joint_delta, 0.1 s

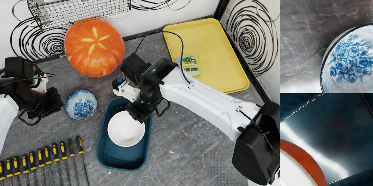R joints 27 121 102 -64 -16 -4, 366 -61 103, -3 31 -95, 52 -81 -28, 4. L joints -10 130 116 -64 13 -14, 477 176 101, 15 -25 -96, 1 -97 25, 23. Camera 148 -3 754, 41 -13 -90, -31 -95 0

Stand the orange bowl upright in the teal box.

R503511447575500506496 L492526464566495490502
